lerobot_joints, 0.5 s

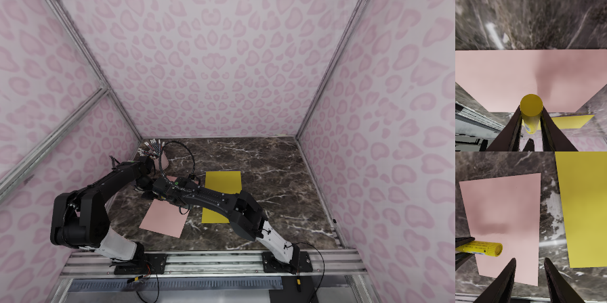R joints 65 132 120 -65 13 79, 237 139 84, 27 11 -96, -22 -96 -17, 40. L joints 1 95 63 -61 13 -74, 272 272 60, -6 -23 -97, 97 -24 0, 24. Camera -47 -60 802, 64 0 -77, -1 -100 0
{"right_j1.pos": 65.2, "right_j2.pos": 132.2, "right_j3.pos": 120.1, "right_j4.pos": -65.5, "right_j5.pos": 12.8, "right_j6.pos": 78.9, "right_grip.pos": 45, "left_j1.pos": 0.8, "left_j2.pos": 95.3, "left_j3.pos": 63.2, "left_j4.pos": -61.1, "left_j5.pos": 12.9, "left_j6.pos": -74.4, "left_grip.pos": 28}

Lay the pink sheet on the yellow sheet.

{"right_j1.pos": 65.0, "right_j2.pos": 134.0, "right_j3.pos": 108.8, "right_j4.pos": -52.7, "right_j5.pos": 12.7, "right_j6.pos": 78.5, "right_grip.pos": 45, "left_j1.pos": 0.8, "left_j2.pos": 95.3, "left_j3.pos": 63.2, "left_j4.pos": -61.1, "left_j5.pos": 12.9, "left_j6.pos": -74.4, "left_grip.pos": 16}
